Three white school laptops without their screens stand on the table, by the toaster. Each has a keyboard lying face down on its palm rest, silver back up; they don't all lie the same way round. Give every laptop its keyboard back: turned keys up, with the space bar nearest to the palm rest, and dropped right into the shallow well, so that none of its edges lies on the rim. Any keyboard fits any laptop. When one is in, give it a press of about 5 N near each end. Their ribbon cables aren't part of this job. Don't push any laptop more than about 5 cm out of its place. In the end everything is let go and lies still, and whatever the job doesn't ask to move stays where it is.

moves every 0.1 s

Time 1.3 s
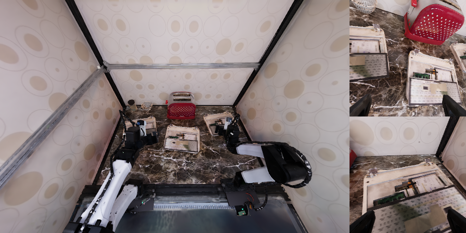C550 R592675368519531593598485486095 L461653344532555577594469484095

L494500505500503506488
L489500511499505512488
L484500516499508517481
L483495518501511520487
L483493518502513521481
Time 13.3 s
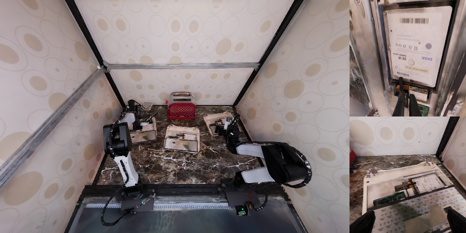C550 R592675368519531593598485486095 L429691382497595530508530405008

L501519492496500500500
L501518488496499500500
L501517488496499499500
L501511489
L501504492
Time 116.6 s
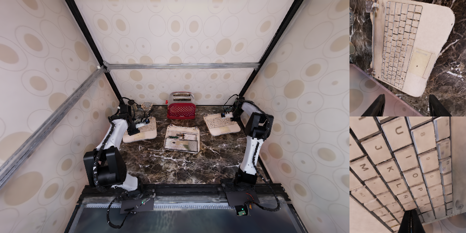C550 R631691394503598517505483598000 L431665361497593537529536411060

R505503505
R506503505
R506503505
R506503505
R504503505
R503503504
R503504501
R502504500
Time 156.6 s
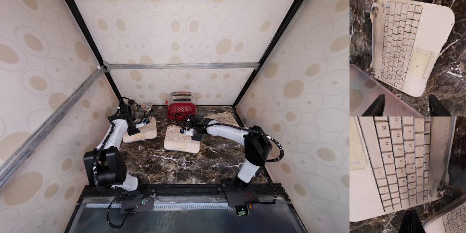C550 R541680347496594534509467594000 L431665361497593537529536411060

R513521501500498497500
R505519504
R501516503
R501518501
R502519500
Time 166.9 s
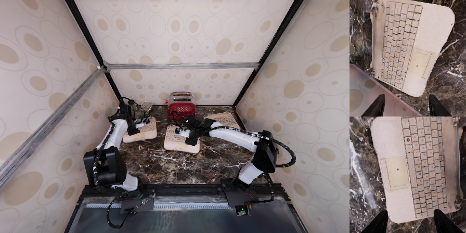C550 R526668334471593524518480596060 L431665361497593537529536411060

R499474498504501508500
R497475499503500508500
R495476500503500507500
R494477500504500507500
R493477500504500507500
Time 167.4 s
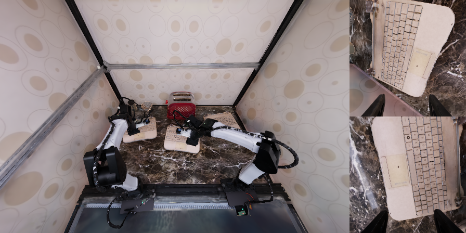C550 R527668334471593524519481596060 L431665361497593537529536411060

R493476500504500507500
R493478501504500507500
R494484502503500505500
R495490502502500503500
R495495503
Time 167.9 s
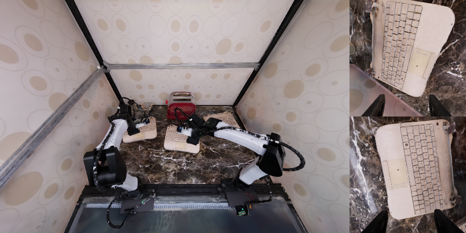C550 R526663334466590527520479596060 L431665361497593537529536411060

R496497502
R497499501
hold
hold
hold
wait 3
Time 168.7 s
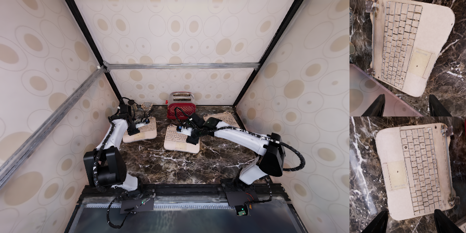C550 R525662334465590527520479596060 L431665361497593537529536411060

hold
hold
hold
hold
hold
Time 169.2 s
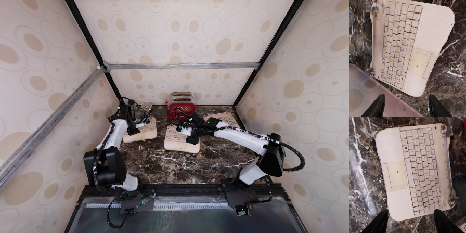C550 R525662334465590527520479596060 L431665361497593537529536411060

hold
hold
hold
hold
hold
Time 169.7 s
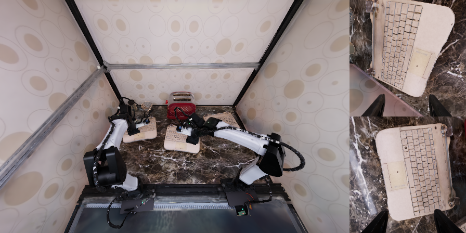C550 R525662334465590527520479596060 L431665361497593537529536411060

done
